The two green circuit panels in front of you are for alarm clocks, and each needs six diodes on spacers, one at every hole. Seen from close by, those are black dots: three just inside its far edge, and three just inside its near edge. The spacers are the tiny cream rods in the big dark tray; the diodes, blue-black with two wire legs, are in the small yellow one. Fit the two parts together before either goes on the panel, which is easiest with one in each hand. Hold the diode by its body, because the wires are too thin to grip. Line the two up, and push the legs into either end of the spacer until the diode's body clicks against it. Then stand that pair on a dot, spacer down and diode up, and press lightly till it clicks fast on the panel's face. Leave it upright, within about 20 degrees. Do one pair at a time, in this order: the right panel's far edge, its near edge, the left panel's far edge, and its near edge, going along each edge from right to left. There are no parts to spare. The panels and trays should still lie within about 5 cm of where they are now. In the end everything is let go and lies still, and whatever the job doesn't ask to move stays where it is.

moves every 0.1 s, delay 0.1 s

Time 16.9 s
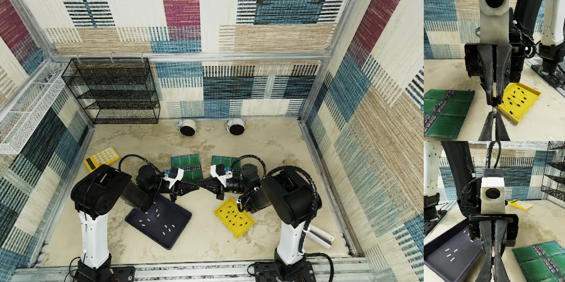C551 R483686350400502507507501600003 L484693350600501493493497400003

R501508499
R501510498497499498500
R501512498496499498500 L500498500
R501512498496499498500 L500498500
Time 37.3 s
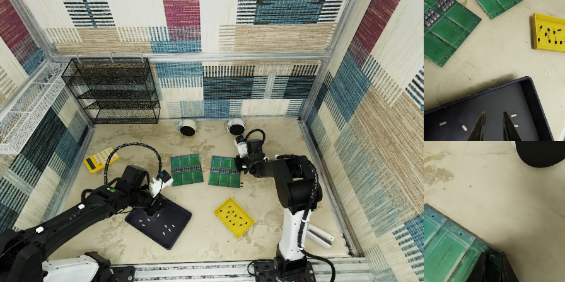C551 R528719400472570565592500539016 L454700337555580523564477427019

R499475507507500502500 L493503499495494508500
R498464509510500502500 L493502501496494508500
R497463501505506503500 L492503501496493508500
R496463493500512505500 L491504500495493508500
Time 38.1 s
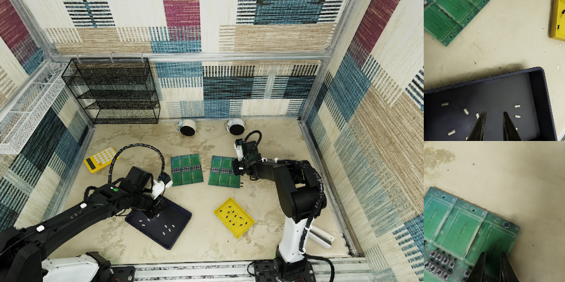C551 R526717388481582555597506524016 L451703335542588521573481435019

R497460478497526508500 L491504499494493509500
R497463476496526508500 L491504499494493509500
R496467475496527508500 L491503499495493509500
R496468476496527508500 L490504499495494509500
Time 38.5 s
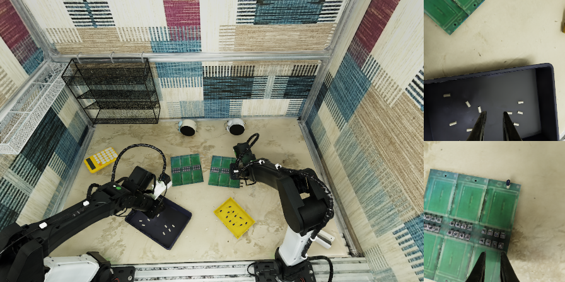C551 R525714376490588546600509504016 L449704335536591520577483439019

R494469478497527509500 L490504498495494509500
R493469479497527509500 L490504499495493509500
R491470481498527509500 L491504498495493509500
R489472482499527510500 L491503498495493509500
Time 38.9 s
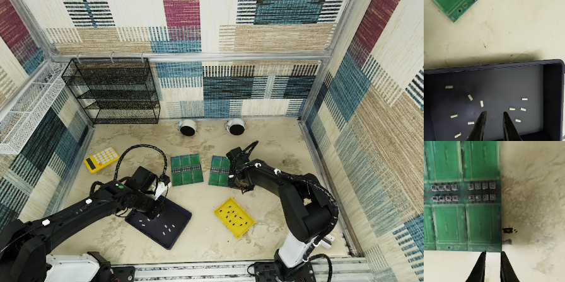C551 R525715360500596528597507477016 L447706333528594517581486444019

R489475482499527510500 L490503499495494510500
R488478482498527510500 L490503498494494510500
R487482481498527510500 L489504498494494510500
R485484483498525511500 L489504497495494509500
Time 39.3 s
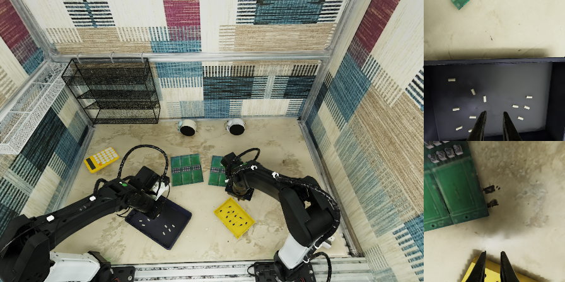C551 R524715350504599516591503458016 L446707333522596515584489448019

R485483492501520511500 L491503498496495508500
R486484494502518511500 L492501498496495507500
R486485496503516510500 L493501499497496507500
R485486496503514510500 L493501499497496507500
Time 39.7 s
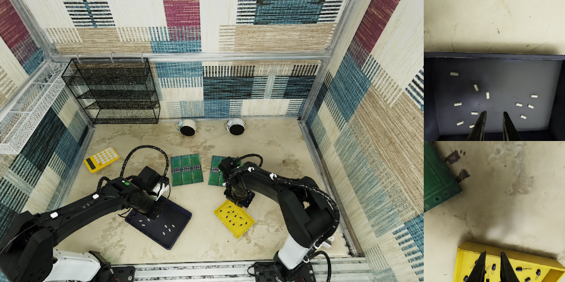C551 R523716342505600505580499440016 L444708332516598513587492452019

R485487498504512510500 L493501499497497506500
R486487501505510509500 L494501500497497506500
R486486504506509509500 L494500500497497506500
R485486505506508509500 L494500500497497506500
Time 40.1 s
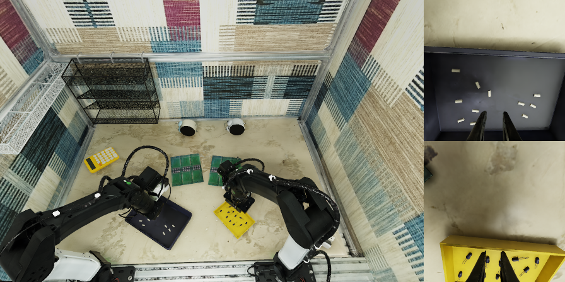C551 R523717337504600499574496433016 L443708332513598511588493454019

R485486506506508509500 L495500500498497505500
R486487505505508509500 L494500499498497505500
R486486507506507509500 L495500499498498505500
R487486509507506508500 L495500499498498505500
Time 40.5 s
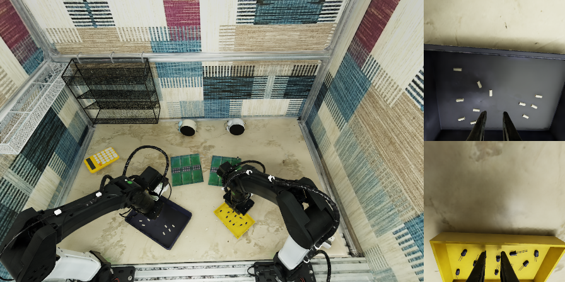C551 R522717335503600496571495429016 L443709332512599511589494455019

R487486511508504508500 L495500500498499505500
R487486513509503508500 L495499500498499504500
R488486513509502508500 L496499500498499503500
R488485514509502508500 L497500499
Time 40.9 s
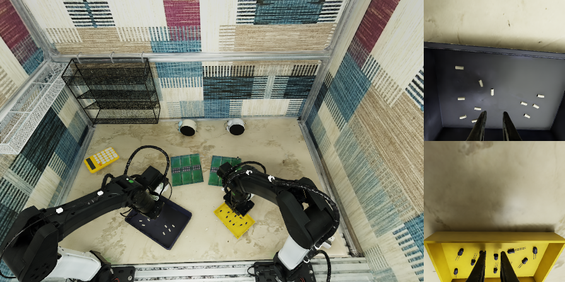C551 R522717334502600495569494427016 L442708332510599510590496456019

R488487514509501507500
R491492511507501505500
R493496508504500503500
R496498505
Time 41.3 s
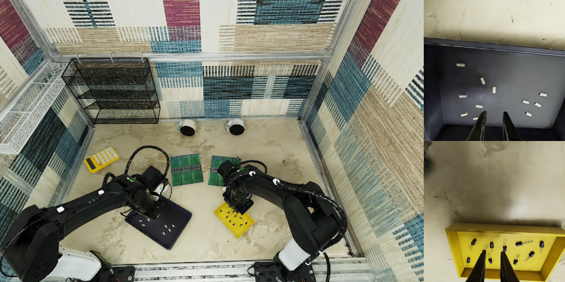C551 R519714336497600501568503426016 L442709331508599509590497456019

R498499503
R499499502
R499499502
hold
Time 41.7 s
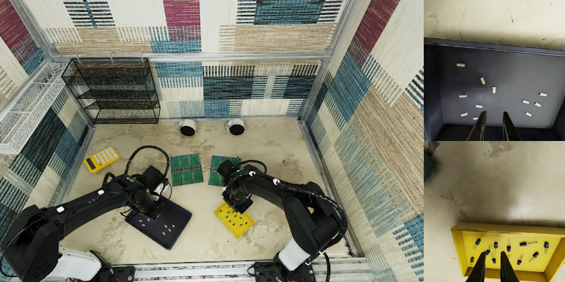C551 R519714337496600502568504426016 L442709331508599509590497456019

hold
hold
hold
hold
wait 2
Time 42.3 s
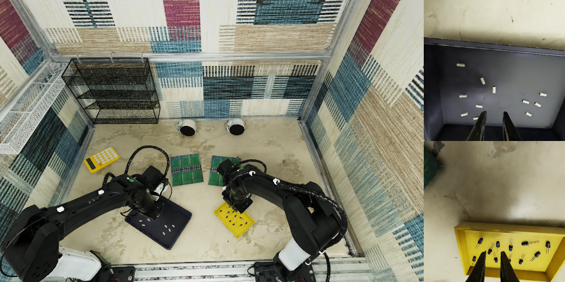C551 R519714337496600503568505426016 L442709331508599509590497456019

R502505497498498498495 L500508501498502502500
R503509496496495497495 L500515502497504504500
R503510496496495497500 L500516502497504504500
R503511496496496497500 L500515502497504503500
R502510497497498497500 L500512502498503502500
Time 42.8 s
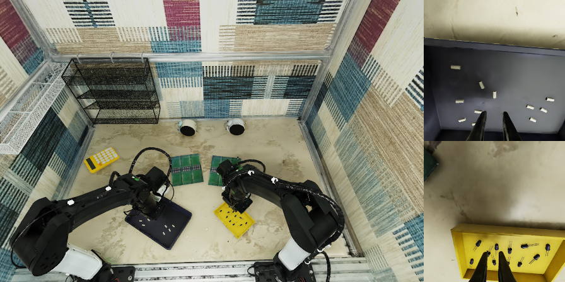C551 R519715337497600501570502428012 L442713331504600504589498455019

R502510497497498498500 L500512502498502502500
R502511498497499498500 L500510501499502502500
R502510498497499498500 L500509501499502501500
R501508498498499498500 L500506501
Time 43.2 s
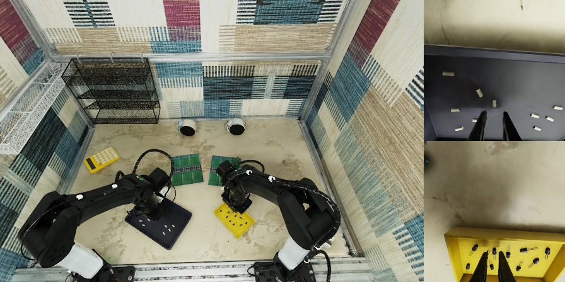C551 R519717336499600499570500429012 L442716331502600501589498455019

R501508499 L499507501499502501500
R501509500 L500508500
R501509500 L500508500499502502500
R501508499 L500506500
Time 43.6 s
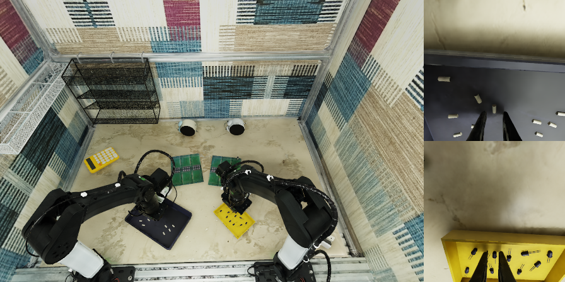C551 R519718336499600498570499429012 L442718332502600500589499455019

R502507498 L499504500
R502506498 L499501501
R502506497498499498500 L499501500
R503506497498499498500
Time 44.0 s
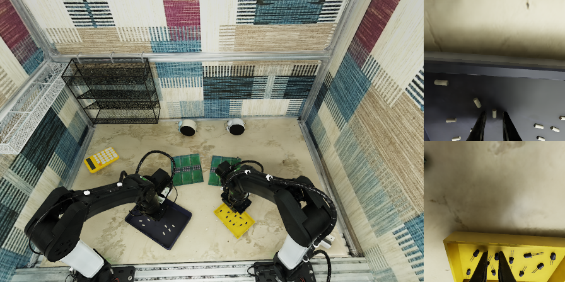C551 R519719337499600498570499429012 L442719332501600500589499455019

R502505497
R502503498
R502502499
R502502498
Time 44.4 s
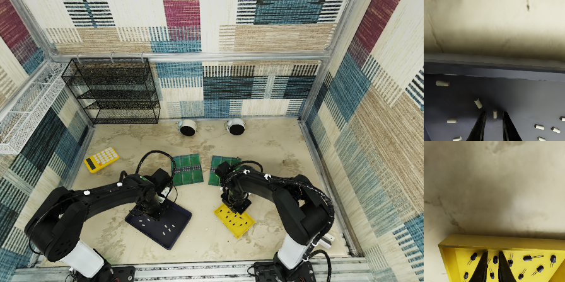C551 R519719337500600497571498429012 L442719332501600500589499454019

R502502498
R502501498
R502501499
R501501499
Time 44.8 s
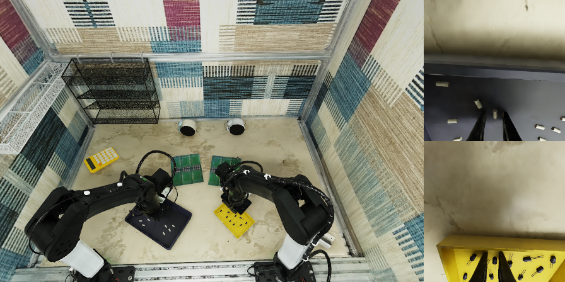C551 R519720336500600497571498430012 L442719332500600500589500454019

L499501499
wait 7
R500501500 L499500499
R500503499499500500500 L500499500
R500503499 L500501499
R500502499 L500502499499500501500
R500502499499500500495 L500502499499500501495
R500502499499500500495 L500502499499500500495
R501502499499500500495 L499501500500500500493
R502502498 L499501500500500500494
R502502497 L500501500500500500495
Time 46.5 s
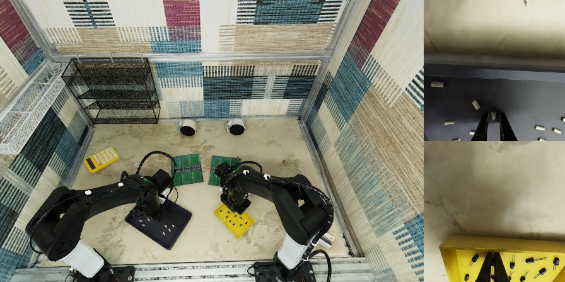C551 R519720337500600498571499430003 L442720332500600499588499453011

R502502497 L500501500500500501495
R502502497 L500501499500500501495
R502502497498500499506 L499501500
R502502497
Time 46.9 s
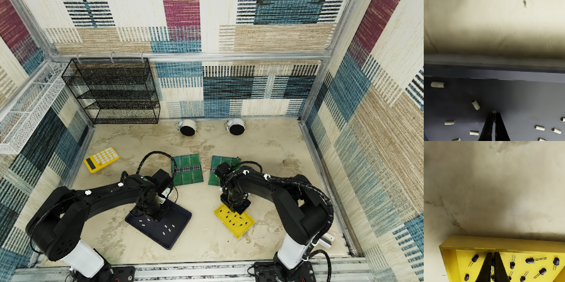C551 R519720337500600498571499430003 L442720332500600500588499453003

R502502497
R502502497 L499501500500500500506
R502496497500498500500 L499495500500501499500
R502491497502497500500 L499490500501501498500
R502485498507492502500 L500484500504505493500
R502479499513487504500 L501478500506507489500
R500473501518483507500 L502472501508509484500
R494469508522481509500 L507471503509510482500
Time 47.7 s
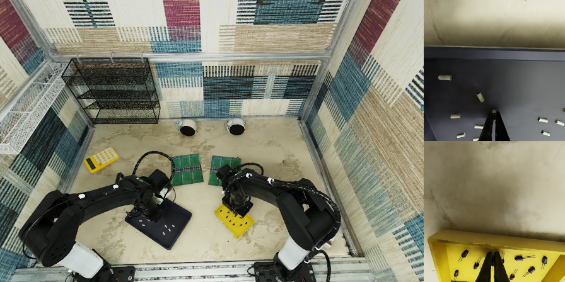C551 R521718334498600502578503437003 L440716331505600504586498449003

R490469513524481510500 L511473503509511481500
R488471515524480509500 L513474503509512480500
R486472516524480509500 L517474505510513479500
R485471517525480510500 L519474507510513479500
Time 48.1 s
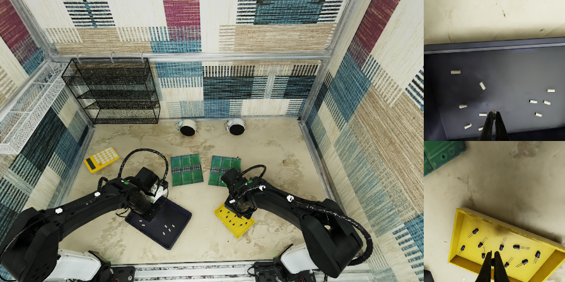C551 R520713334490598518586517452003 L440711332517598509582491443003

R483471517525480510500 L523475509511513479500
R481470517526480511500 L525476510511513478500
R479469518526480511500 L526477511511513478500
R477468518526479512500 L527477512512513478500
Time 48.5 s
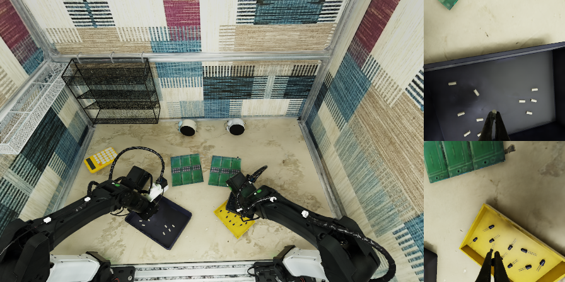C551 R518708336478591534592531476003 L444708333534593513573482434003

R475466518526479513500 L529477513513514477500
R474465517526478513500 L530477513514514477500
R473464517527478514500 L530476514514514476500
R473463517527478514500 L530475515515513476500
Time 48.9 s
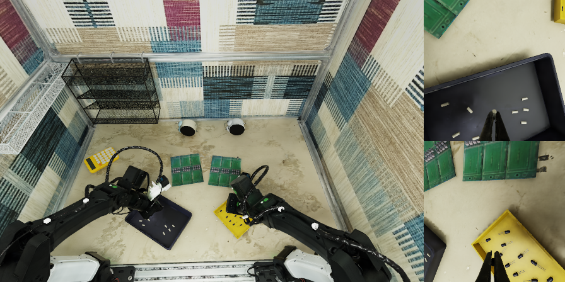C551 R514705338464583544592539501003 L449706336550586515563477426003

R473461517527478515500 L530475516515513476500
R473459517528478515500 L530477515514514477500
R472457516529478516500 L530477515514514477500
R472455515529477516500 L529477515514514477500
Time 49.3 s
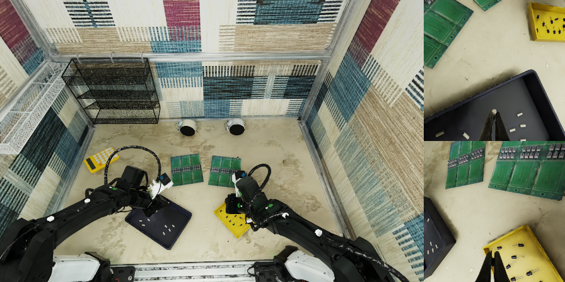C551 R510702340452573549587544521003 L455705339562576517553474419003

R472454515530477516500 L529476514515514476500
R472452514530477516500 L529475514516514476500
R472453512530476516500 L528474514516514476500
R473454511530476515500 L528472514516514476500
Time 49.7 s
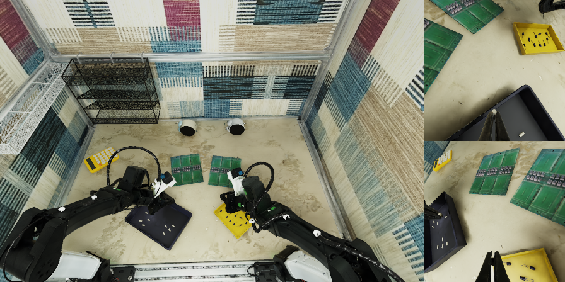C551 R505697343435557550576545548003 L461705342577563515540473412003

R474453510530476515500 L527471514517514476500
R474452508531475516500 L526471512517514476500
R474452507532475516500 L525471511517515476500
R475453505532475516500 L525470511517514476500
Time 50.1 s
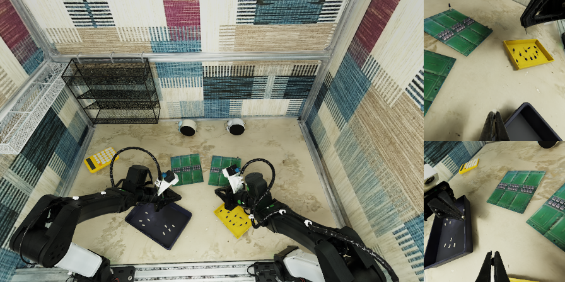C551 R500694346423544546563542566003 L467704345586550513529474408003

R476453503532475515500 L524468510517514476500
R476451503533476515500 L524467509517514476500
R476452503534476516500 L524467507516515476500
R475451504535476516500 L524467505516515476500
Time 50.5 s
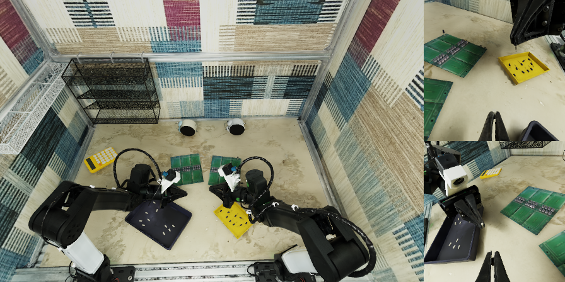C551 R494692347411530535544535583003 L473703348594534509517479404003

R477455504535477516500 L523465504517515477500
R480458502534478516500 L523463503518514478500
R484462500530482514500 L520461502517513481500
R488466498527485512500 L516463501516511483500
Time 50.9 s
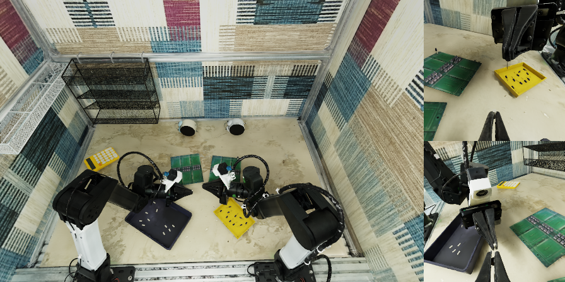C551 R487690349403515520523521595003 L479702350599517502505484401003

R490467498525486511500 L513466499515510485500
R491471498523487510500 L513471498513510486500
R493475498520489509500 L511474497511509489500
R494477498517492508500 L510475496510508491500
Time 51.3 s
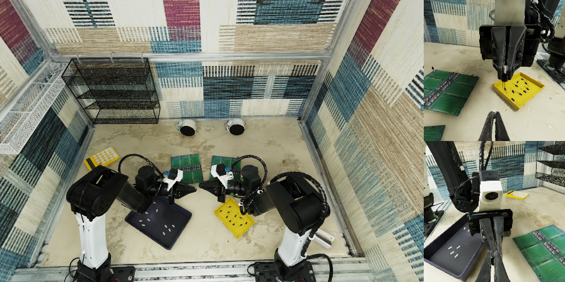C551 R485688349401508513514511598003 L482699351600508499500489401003

R494478498515493507500 L509475496510507493500
R495478499514495506500 L507479497509506494500
R496479499512496505500 L505483497507505495500
R498479499511496505500 L503486498506504496500
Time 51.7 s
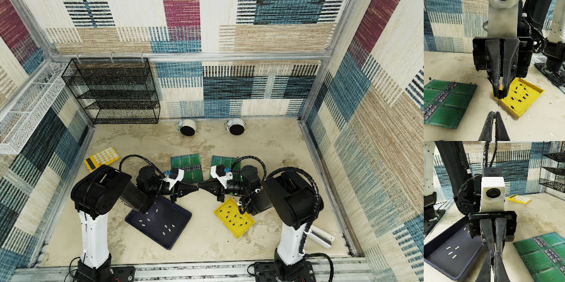C551 R484688349401504510511506599003 L484696350600504497497493400003

R498480499510496505500 L503486497506504496500
R498481499510497504500 L502486497506504497500
R498481499509497504500 L502487497506504497500
R498483500508498504500 L502489498505504497500
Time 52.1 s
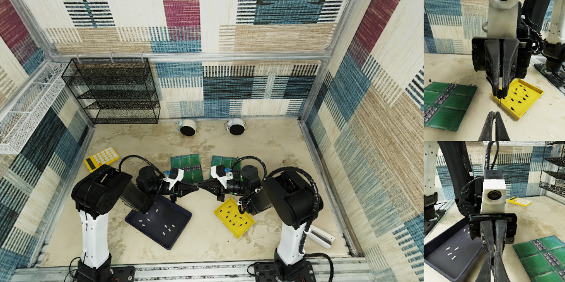C551 R484687349400503509509503600003 L484695350600503496496494400003

R499487499506498503500 L502490499504503498500
R500491499504499502500 L501493499502502499500
R500495499 L500497499
R500497500 L500498500
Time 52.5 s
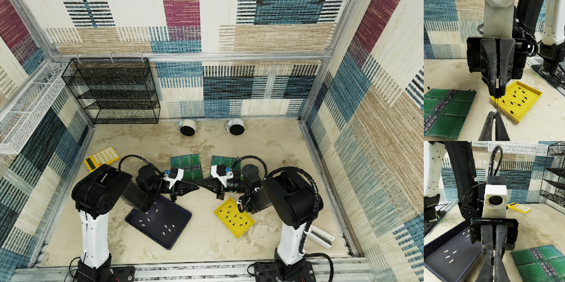C551 R483684349400500507507497600003 L484693350600501493493498400003

R500498500
R500498501 L500498501
hold
L500498501
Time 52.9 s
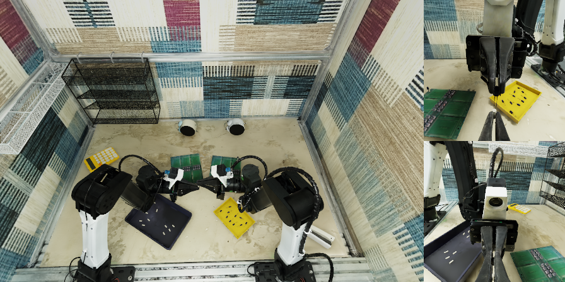C551 R483683349400499507507497600003 L484693350600501493493498400003

hold
hold
hold
hold
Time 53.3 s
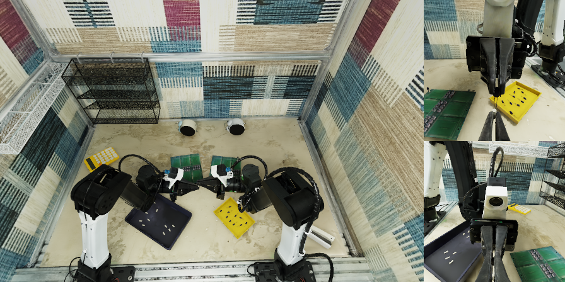C551 R483683349400499507507496600003 L484693350600501493493497400003

hold
R500506500497500499500
R499510500496499498500
R499510500496499498500
R499513500495500498500
R499516500495500498500
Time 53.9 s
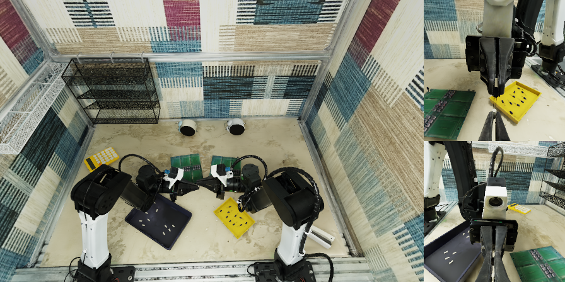C551 R483683349400499507507497600003 L484693350600501493493497400003

R499519500494500497500
R499520500494500497500
R499519500494500497500
R499519500494499497500
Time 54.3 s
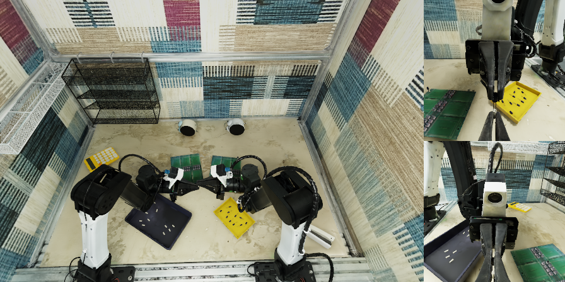C551 R483685350400500507507499600003 L484693350600501493493497400003

R499518499494499497500
R499516499495500498500
R500513500496500498500
R500513500496500498500
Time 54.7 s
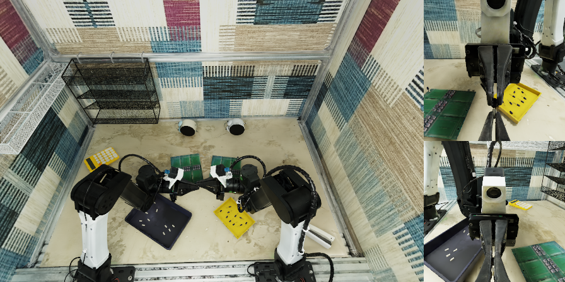C551 R483686350400501507507500600003 L484693350600501493493497400003

R500513499496500498500
R500513499496500498500
R500512499496500498500
R500511499496500498500
R500508499497500499500 L500498499
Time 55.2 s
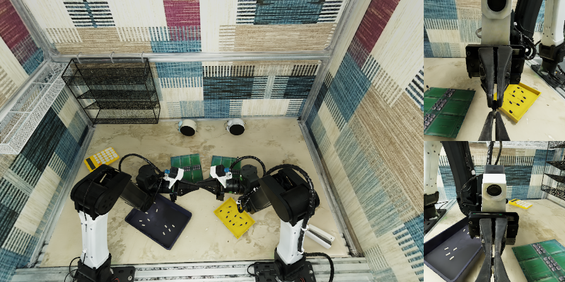C551 R483688350400502507507502600003 L484693350600501493493496400003

R500504498 L500498499
R500502498
R500502498
R500502498
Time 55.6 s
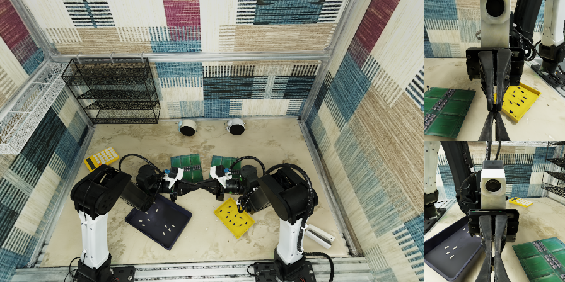C551 R483688350400502507507502600003 L484693350600501493493496400003

R500502498
R500502498
R500502498
R500502499
R500503499
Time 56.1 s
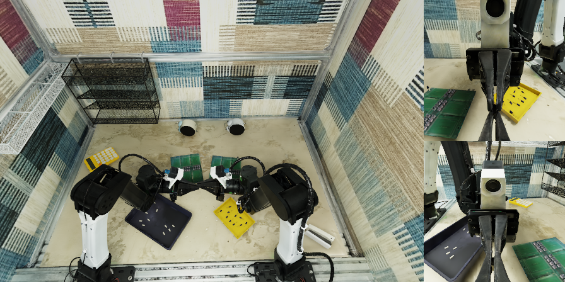C551 R483688350400502508508502600003 L484693350600501493493497400003

R500503499
R500502499
R500502500
hold
R500502500
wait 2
R500499500500500500540
R500497500501500500540
R502491501503500501535
